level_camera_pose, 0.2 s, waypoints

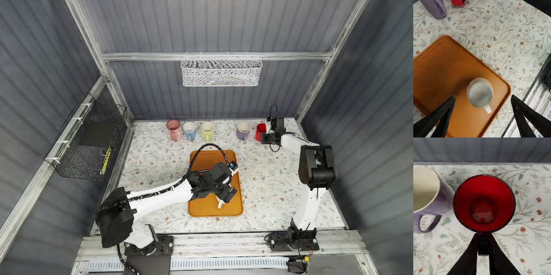R 343 821 658, -1 78 63, 100 0 2, 14. L 80 749 334, 48 79 38, 66 -4 -75, 90. Camera 901, -1 78 63, 100 1 0
R586705415499578563600500502014 L520687334548579538566496425090

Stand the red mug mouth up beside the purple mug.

R585701418499574567600500501000 L518690333543581538567499426091
